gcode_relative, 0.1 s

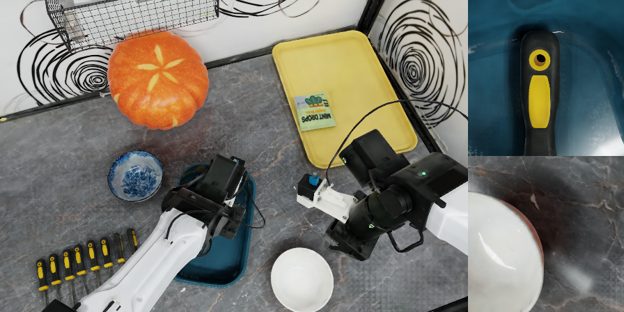R 220 -213 121, -1 31 -95, 55 -79 -26, 26. L 358 -42 18, 23 -20 -95, -67 -74 0, 4. Camera 148 -3 754, 41 -13 -90, -31 -95 0

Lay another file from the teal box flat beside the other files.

T1 G91 G1 X0.0 Y0.0 Z0.0 A0.0 B0.0 C0.0 S26.5
T2 G91 G1 X-1.6 Y2.8 Z14.5 A0.4 B0.4 C0.0 S0.0
